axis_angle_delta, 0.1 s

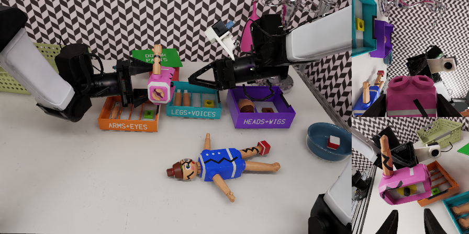R 344 -97 170, 11 95 -30, 88 -23 -41, 35. L 371 -5 148, 14 -99 4, 12 5 99, 60. Camera -157 -24 480, 76 -5 -65, -4 -100 3

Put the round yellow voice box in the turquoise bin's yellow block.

right position: -0.5 0.6 0.0; rotation: 0.55 -0.64 0.54 5.4; gripper: 3.4
left position: 0.0 0.0 0.0; rotation: 0.18 0.57 0.81 0.1; gripper: 2.0
